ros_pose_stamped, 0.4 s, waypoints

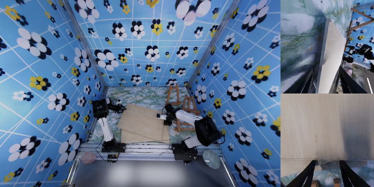R 231 -179 32, 6 19 -98, 96 -28 0, 59. L 358 260 38, 3 -86 -51, 2 -51 86, 59. Camera -114 48 905, 64 3 -77, 1 -100 -3
right_pose: {position: {x: 0.2308, y: -0.1794, z: 0.0325}, orientation: {x: -0.796, y: -0.598, z: -0.081, w: 0.058}}
right_gripper: {position: 0.0595}
left_pose: {position: {x: 0.3578, y: 0.2603, z: 0.0378}, orientation: {x: 0.869, y: 0.015, z: 0.007, w: 0.494}}
left_gripper: {position: 0.0589}

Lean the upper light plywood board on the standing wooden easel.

right_pose: {position: {x: 0.2354, y: -0.1640, z: 0.0323}, orientation: {x: -0.792, y: -0.595, z: -0.110, w: 0.078}}
right_gripper: {position: 0.0598}
left_pose: {position: {x: 0.3496, y: 0.2356, z: 0.0506}, orientation: {x: 0.860, y: 0.014, z: 0.004, w: 0.510}}
left_gripper: {position: 0.0595}
